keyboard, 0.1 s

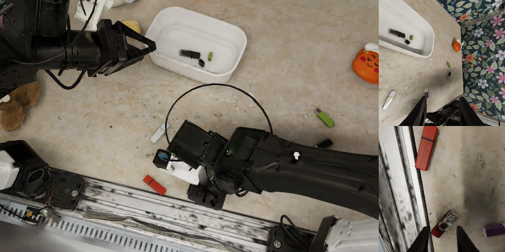R 29 684 161, -20 98 5, 34 2 94, 34. L -82 483 359, 80 49 35, 57 -80 -18, 41. Camera 733, 0 92 40, 100 0 0

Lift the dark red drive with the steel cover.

R> d5 s6 e8
